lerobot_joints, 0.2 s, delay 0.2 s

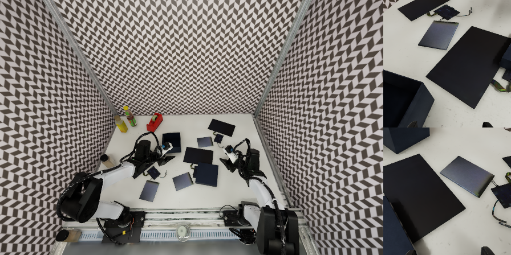R joints -8 60 23 -2 -42 -34, 290 -234 118, 66 58 -48, 69 -72 9, 49. L joints -23 82 36 13 32 29, 318 77 120, 45 -77 -46, -89 -43 -14, 50. Camera -112 -53 880, 64 1 -77, -1 -100 -2
{"right_j1.pos": -8.5, "right_j2.pos": 60.5, "right_j3.pos": 23.5, "right_j4.pos": -2.0, "right_j5.pos": -42.4, "right_j6.pos": -34.3, "right_grip.pos": 53, "left_j1.pos": -22.6, "left_j2.pos": 82.4, "left_j3.pos": 36.3, "left_j4.pos": 13.3, "left_j5.pos": 32.3, "left_j6.pos": 29.1, "left_grip.pos": 54}

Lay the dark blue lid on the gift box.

{"right_j1.pos": -18.4, "right_j2.pos": 72.3, "right_j3.pos": 35.6, "right_j4.pos": -42.6, "right_j5.pos": -55.6, "right_j6.pos": -79.6, "right_grip.pos": 52, "left_j1.pos": -31.2, "left_j2.pos": 91.2, "left_j3.pos": 48.7, "left_j4.pos": -5.0, "left_j5.pos": 39.4, "left_j6.pos": 43.2, "left_grip.pos": 52}
